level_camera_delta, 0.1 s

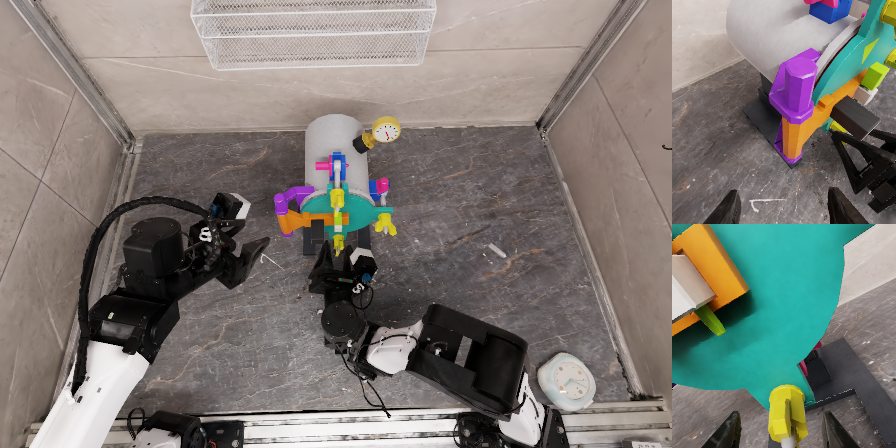R 4 720 308, -3 2 100, 88 48 1, 50. L -145 594 282, 54 50 68, 79 0 -62, 50. Camera 838, 0 89 45, 100 0 0

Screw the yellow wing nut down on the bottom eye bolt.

R506502481499503493501 L500500500500500500501
